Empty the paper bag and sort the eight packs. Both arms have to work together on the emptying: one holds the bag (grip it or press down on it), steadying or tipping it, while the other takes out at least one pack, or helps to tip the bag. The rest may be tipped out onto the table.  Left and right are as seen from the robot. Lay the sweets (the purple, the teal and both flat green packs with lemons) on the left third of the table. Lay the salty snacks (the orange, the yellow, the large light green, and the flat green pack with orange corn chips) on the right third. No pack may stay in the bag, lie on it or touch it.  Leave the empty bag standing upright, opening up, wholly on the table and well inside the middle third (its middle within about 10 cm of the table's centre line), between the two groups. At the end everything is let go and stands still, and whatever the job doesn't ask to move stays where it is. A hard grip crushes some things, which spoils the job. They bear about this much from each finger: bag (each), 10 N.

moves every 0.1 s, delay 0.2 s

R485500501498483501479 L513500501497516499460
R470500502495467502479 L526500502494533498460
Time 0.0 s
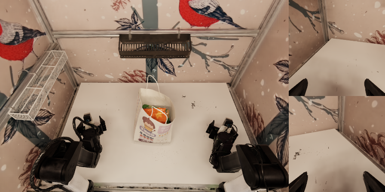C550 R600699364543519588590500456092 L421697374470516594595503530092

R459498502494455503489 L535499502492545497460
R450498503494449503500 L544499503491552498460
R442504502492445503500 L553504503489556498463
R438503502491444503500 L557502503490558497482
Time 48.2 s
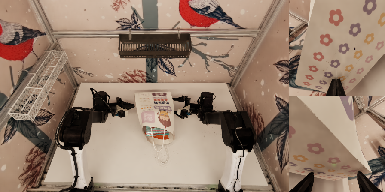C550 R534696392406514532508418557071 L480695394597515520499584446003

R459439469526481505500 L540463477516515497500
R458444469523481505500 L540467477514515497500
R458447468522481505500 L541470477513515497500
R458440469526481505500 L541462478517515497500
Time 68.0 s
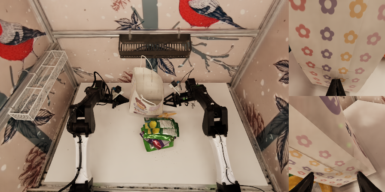C550 R524702408403525498512556582071 L470705411594532508507504400003

R463497488501493503500 L522510485488507493500
R460501488499494503500 L518515485486506493500
R460506487497494503500 L514521484485506493500
R462510486497494502500 L515525480485505493500
R465504488500495502500 L517522481487505493500
R469503488502494502500 L520519481489505494500
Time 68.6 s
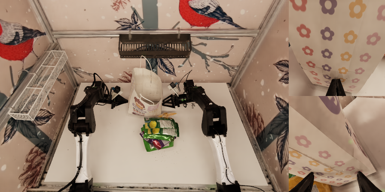C550 R522706408403524497513562578071 L468708411594533506507499400003

R470505487503494501500 L521522481489505494500
R471504488505494500500 L522524480490505494500
R472507487505494500500 L522526480490505494500
R472507487505495500500 L522527479489505495500
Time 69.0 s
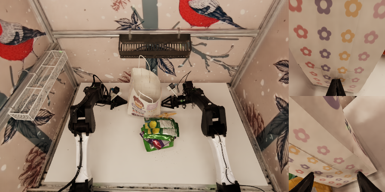C550 R521707407402522496511564576071 L467709411595532505507497400003

R473507487505495499500 L522527480490505496500
R474506488505495499500 L521528480491505496500
R474502490507495498500 L521527481491505496500
R474501490507495498500 L521526481490505497500
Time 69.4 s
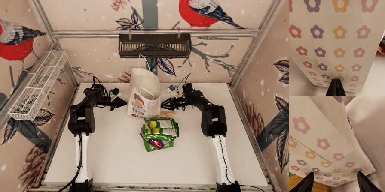C550 R521710406402520496510566575071 L467711409595531505506496400003

R475501490507495498500 L521524482490504497500
R475500490507495498500 L521524482490504497500
R475500490506495498500 L522524482489504498500
R475500490507495498500 L522521483490505498500
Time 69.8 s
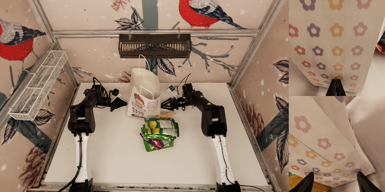C550 R521711406402520496510566575071 L467712409596529505506497400003

R475499490507495498500 L522519483490505498500
R475499491507495498500 L522519483489504498500
R475499491507495498500 L522519484490504499500
R475499491507495498500 L522519484490504498500
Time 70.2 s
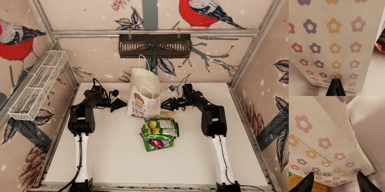C550 R521711406402520496510566575071 L467713409596529505506497400003

R475499491507495498500 L522519484490505499500
R475499491507495498500 L522519484490505499500
R475499490507495498500 L522519484490505499500
R475499491507495498500 L522518484490504499500
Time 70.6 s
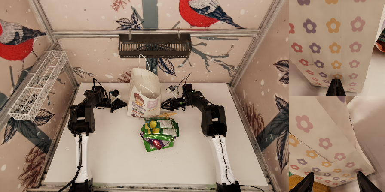C550 R521711406402520496510566575071 L467713409596529505506497400003

R475499490507495498500 L522518484490504499500
R480500493506496497500 L516520486490503500500
R486501496506498497500 L510521487491502501500
R491501498505499496500 L503520489491501502500
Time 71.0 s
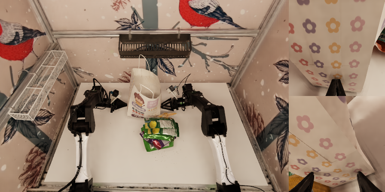C550 R521711406402520496510566575071 L466713409596529505506497400003

R496501499505500496500 L497518491491500503500
R501500499505500496500 L492515493491500503500
R506499498505500496500 L487511495492500502500
R514494498505500497500 L479511496493500502500
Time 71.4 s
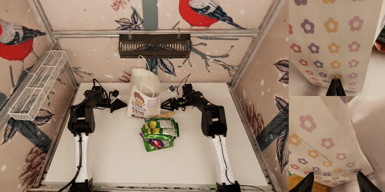C550 R521711406402520496511566574071 L466713408595530504506495400003

R521489498505500497500 L472514494492500501500
R534480499515500498500 L471503482498501501500
R547472501526500499500 L475490468504502502500
R556467496537500499500 L489477452514504502500
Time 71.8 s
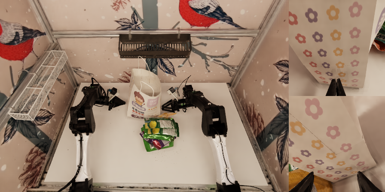C550 R523712404403522495511566574071 L462710410595530504505499400003

R559458492547499499500 L501459447527505504500
R553452483553498498500 L510450448540506505500
R547454477557497497500 L515454453547506505500
R539462468558497495500 L521468455548506504500
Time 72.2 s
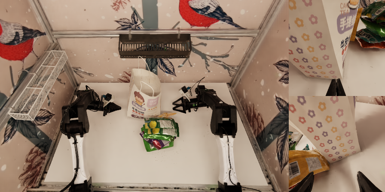C550 R541706401403523504514543589071 L459704395595530504502509400003

R534468465559498494500 L527479456546506503500
R526474461560498493500 L535483458543507501500
R521476461561499493500 L538482462542507500500
R511481457562499493500 L542482467539507498500
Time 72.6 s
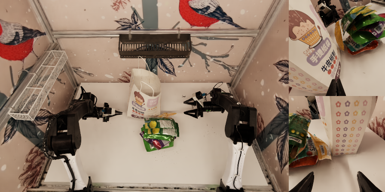C550 R553695388404523515515497599071 L465692376595530512494551414003

R504485455562499493500 L543485468537507497500
R496488453561498494500 L538488476530506497500
R491489455561497495500 L530489483525503498500
R489489458558497495500 L515492496517499499500
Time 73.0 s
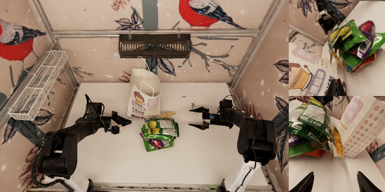C550 R555694367406521526512450586071 L479688360597523510488579440003

R488489460556497496500 L504496503510496500500
R489486468549497496500 L498501507504495501500
R490485473544498497500 L498505506500495501500
R493482487533498497500 L498506504498495501500
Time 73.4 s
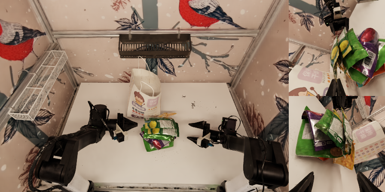C550 R551697348406514533507417555071 L486684356598518509488590457003

R496482497523498498500 L497507503497495501500
R499482505516499499500 L498507502497496501500
R500487504511499499500 L498504502498498501500
R499491503507500499500 L499502502
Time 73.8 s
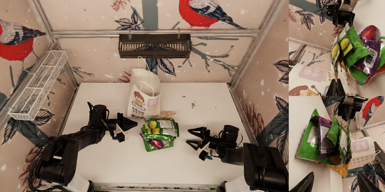C550 R549696343406508534504406533071 L485685357598518511488590457003

R499494502505500500500
R499494502505500500500
R500496501503500500500
hold
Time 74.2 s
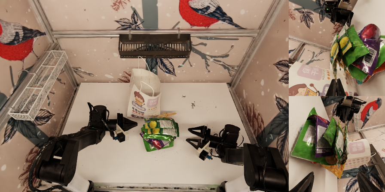C550 R549694343406506534503404526071 L485686357597519513488589457003

R500502499
R500502499
R500502499
R500502499
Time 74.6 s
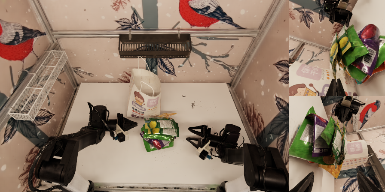C550 R549693344406506534503403524071 L485686357597519512488589456003

R500502499
R500502499
hold
hold
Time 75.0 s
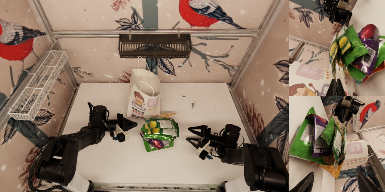C550 R549693344406506534503403524071 L485686357597519512488589456003

L506496502500500500523
L511493503500500500523
L516493504500500500513
L519494505
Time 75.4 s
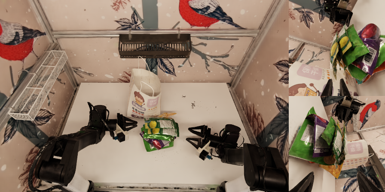C550 R549694344406506534503403525071 L485685358597519513488589457019

L517498505
L514500505
L509500504
L505499504
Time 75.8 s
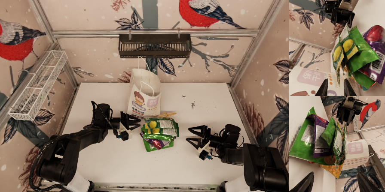C550 R549694343406506534503403525071 L490684358597519512488589457026

L503499503
L503499503
L503499502
L503499502
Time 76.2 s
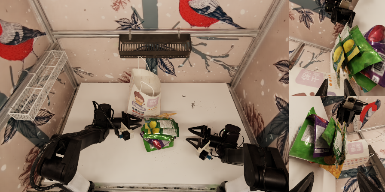C550 R549694343406506534503403525071 L491684359597519512488589457026

L503499501
L502499501
hold
hold
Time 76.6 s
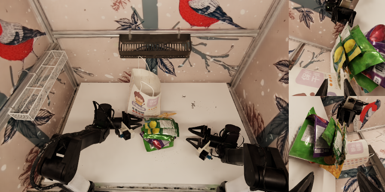C550 R549694343406506534503403525071 L491684359597519513488589456026

hold
hold
L505501500
L509502501
L513503502
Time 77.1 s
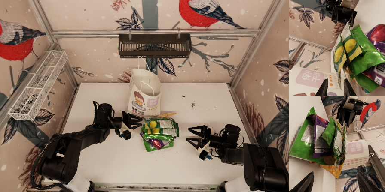C550 R549694343406506534503403525071 L492684359597519513488589456026

L514503503
L513502504
L513501504
L512500505
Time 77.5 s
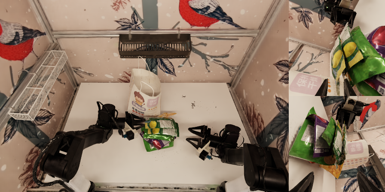C550 R549694343406506534503403525071 L496685359597520512488589456026

L512500505
L511500505
L510500504
L506499503
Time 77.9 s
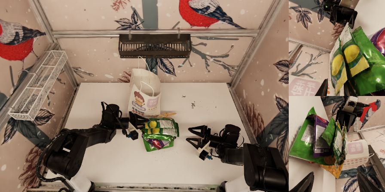C550 R549694343406506534503403525071 L500686360597520512487589456026

L503499502
hold
hold
hold
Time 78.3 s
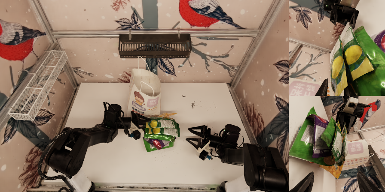C550 R549694343406506534503403525071 L502686360597520513488589456026

hold
hold
L500500500500500499492
L500500500500500499492
L500500500500500500495
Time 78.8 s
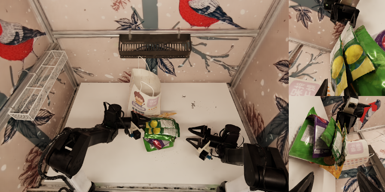C550 R549694343406506534503403525071 L502686361597519513488589456024

hold
hold
hold
L500498500
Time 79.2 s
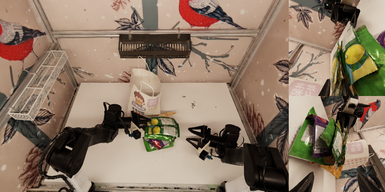C550 R549694343406506534503403525071 L502686361597519514489589456019

L500496501
L501491503501500498500
L501487504503500496500
L499482502507501493500
L497477500511502491500
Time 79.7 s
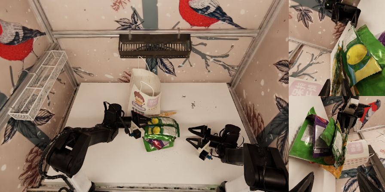C550 R549694343406506534503403525071 L502685361597518514489589456019

L494475497515502490500
L491477494516502489500
L490487494511502492500
L492494496506501495500
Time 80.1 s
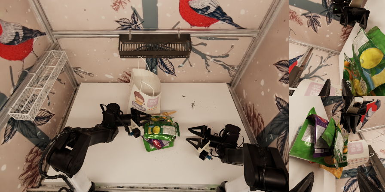C550 R549694343406506534503403525071 L503678362599508514497594467019

L495499497503501498500
L496503497
L496506497
L496507498
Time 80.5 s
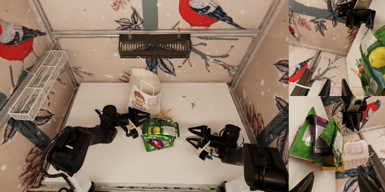C550 R549694343406506534503403525071 L502674362599501514502597476019

L497506499
L498504500
L499503500
L499502500
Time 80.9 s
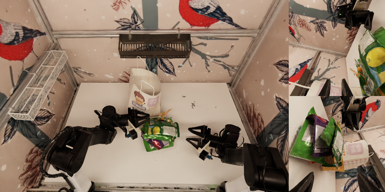C550 R549694343406506534503403525071 L501675361599501513502597476019

hold
hold
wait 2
R497498502502500499460 L482501503491497502512
R494497503504500498460 L464501505482494504512
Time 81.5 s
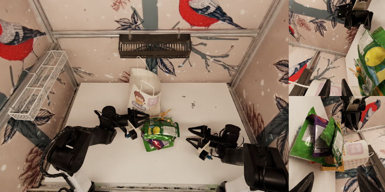C550 R549694343406506534503403525071 L501675361599501513502597475019

R491495505506500498473 L452502511471491506507
R490494508508501497493 L451501512464491506500
R490494510508502497500 L458507513459492507500
R490496512507503498500 L462511516455491507500
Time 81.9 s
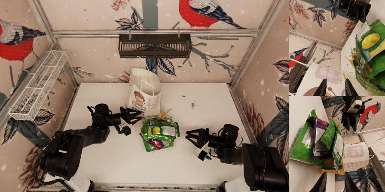C550 R546693343405506532502403523028 L489676365597509522501591459030

R491496513505503498500 L465514514454491508500
R492497513503504499500 L467517511453491508500
R496495512503504499500 L468523512451491508500
R499495511503504499500 L467528511449490509500
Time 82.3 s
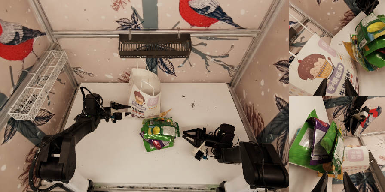C550 R543694343405506530500402519026 L476677375593525527502569428030

R501494510502504499500 L468527508450490509500
R501494510502503500500 L469522504452490509500
R501494509502503500500 L474517499458492508500
R501494509502503500500 L478513496463493507500
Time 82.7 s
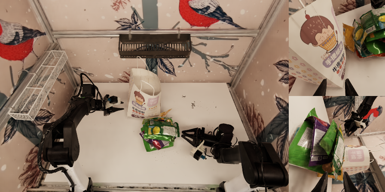C550 R542694344405507531499402519026 L465683385586545523508532406030

R500495508502503500500 L487508490474497504500
R500496506 L495503486483499502500
R500498503 L500500485489500501500
L501497489494501501500
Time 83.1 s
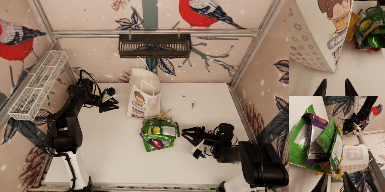C550 R542693346406506533500402517026 L458687388581557514515503401030

L501495493497501500500
L502494494
L502495496
L501495497
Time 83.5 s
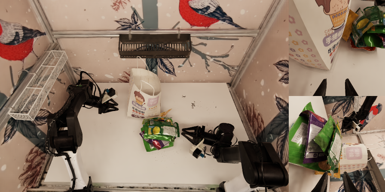C550 R542692346406506534500401517026 L458688386580559511515497401030

L501496499
L501497500
L501498500
L501498500
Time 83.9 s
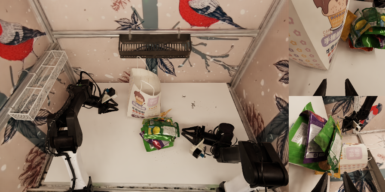C550 R542693346406506534500401517026 L458687385580559510515496401030

L501498500
L501498500
L501498500
L501498500
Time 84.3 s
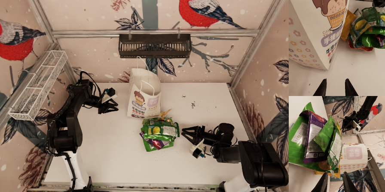C550 R542693346406506534500401517026 L458687385580559510514496401030

L501498500
L501498500
L501498500
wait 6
R496500501
R491500503
R487500504
R486500507
R488499508
R488498509
R489498509
